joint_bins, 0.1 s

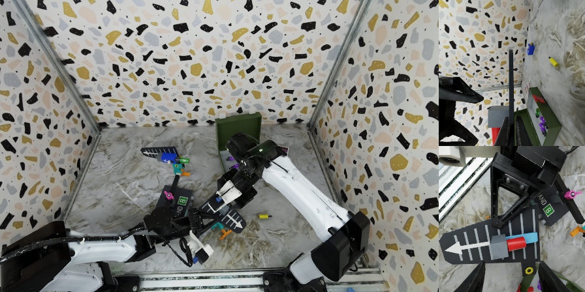R joints 34 87 87 -80 -24 -97, 203 -87 236, -7 42 -90, 75 63 23, 59. L joints -59 80 22 48 14 94, 163 -50 181, 28 -95 -16, -2 16 -99, 5. Camera -119 -55 884, 64 -2 -77, -3 -100 0

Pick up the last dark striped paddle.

130 128 129 128 130 145 137 124 114 128 104 120 130 0
